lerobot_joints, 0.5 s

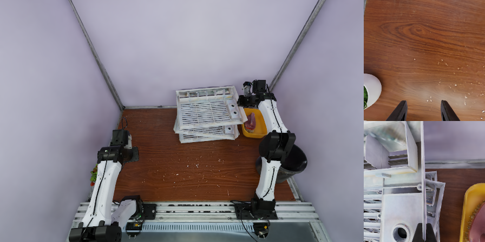R joints -5 127 130 -51 -15 0, 578 -301 227, 65 22 -73, 10 -97 -20, 4. L joints 4 58 60 -67 -2 -5, 227 327 192, 41 7 -91, 17 -99 0, 41. Camera -112 53 891, 63 2 -78, 0 -100 -2
{"right_j1.pos": -4.6, "right_j2.pos": 126.5, "right_j3.pos": 129.8, "right_j4.pos": -50.9, "right_j5.pos": -15.1, "right_j6.pos": 0.0, "right_grip.pos": 4, "left_j1.pos": 4.5, "left_j2.pos": 58.0, "left_j3.pos": 59.9, "left_j4.pos": -66.8, "left_j5.pos": -1.9, "left_j6.pos": -5.0, "left_grip.pos": 44}

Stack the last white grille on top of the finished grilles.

{"right_j1.pos": -4.7, "right_j2.pos": 134.6, "right_j3.pos": 139.6, "right_j4.pos": -55.8, "right_j5.pos": -21.7, "right_j6.pos": 3.0, "right_grip.pos": 0, "left_j1.pos": 4.5, "left_j2.pos": 58.0, "left_j3.pos": 59.9, "left_j4.pos": -66.8, "left_j5.pos": -1.9, "left_j6.pos": -5.0, "left_grip.pos": 45}
